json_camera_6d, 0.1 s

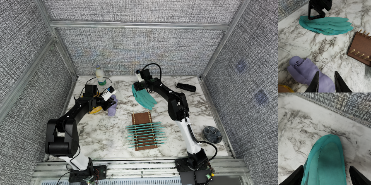R 1 -60 1092, -37 1 93, 86 -37 35, 82. L -175 60 909, 61 3 79, 61 63 -48, 26. Camera 896, 3 -61 -79
{"right": {"position": [0.001, -0.060, 1.092], "rotation": [-0.346, -0.929, -0.131, 0.860, -0.370, 0.351], "gripper": 0.082}, "left": {"position": [-0.175, 0.060, 0.909], "rotation": [0.513, -0.776, -0.368, 0.606, 0.631, -0.484], "gripper": 0.026}}

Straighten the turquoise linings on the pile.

{"right": {"position": [0.005, -0.053, 1.097], "rotation": [-0.369, -0.924, -0.104, 0.847, -0.380, 0.372], "gripper": 0.089}, "left": {"position": [-0.175, 0.060, 0.909], "rotation": [0.513, -0.776, -0.367, 0.606, 0.630, -0.485], "gripper": 0.026}}
